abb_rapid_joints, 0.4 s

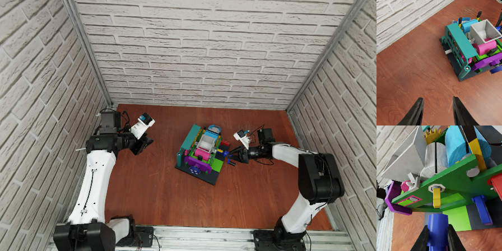R joints 5 104 57 -20 -63 -25, 338 -124 107, 9 90 -42, 73 -35 -59, 23. L joints 6 69 68 -51 33 40, 314 243 264, 56 -49 -66, -70 -71 -7, 38. Camera -111 93 905, 61 -2 -79, 2 -100 4
T_ROB_R: MoveAbsJ [5.3,103.7,56.9,-20.3,-63.3,-25.3], vmax, fine, tool0;
T_ROB_R: g_MoveTo 23.4;
T_ROB_L: MoveAbsJ [6.1,69.4,68.2,-50.6,33.2,40.4], vmax, fine, tool0;
T_ROB_L: g_MoveTo 37.8;

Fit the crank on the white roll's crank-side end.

T_ROB_R: g_MoveTo 12.3;
T_ROB_L: MoveAbsJ [8.4,65.7,66.4,-54.4,29.0,35.2], vmax, fine, tool0;
T_ROB_L: g_MoveTo 38.8;
